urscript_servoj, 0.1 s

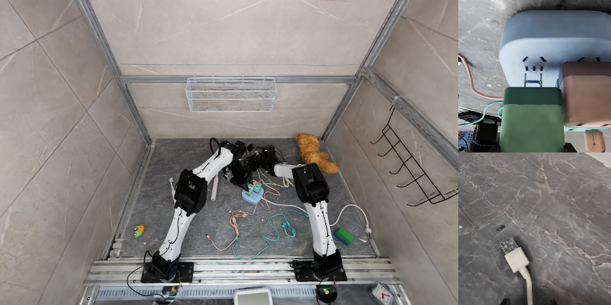R joints 18 137 88 14 -25 -17, 558 -49 23, 58 63 -52, 74 -67 0, 25. L joints -33 134 122 -76 37 -93, 335 -36 105, -31 -52 -80, 86 -52 0, 40. Camera -121 67 886, 65 -1 -76, -1 -100 1
servoj([0.3128, 2.3895, 1.5424, 0.2386, -0.4331, -0.2952]) # right
rq_move(187) # right
servoj([-0.5678, 2.3414, 2.1372, -1.3328, 0.6424, -1.6154]) # left
rq_move(147) # left

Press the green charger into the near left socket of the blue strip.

servoj([-0.5667, 2.3414, 2.0990, -1.2919, 0.6425, -1.6149]) # left
rq_move(255) # left
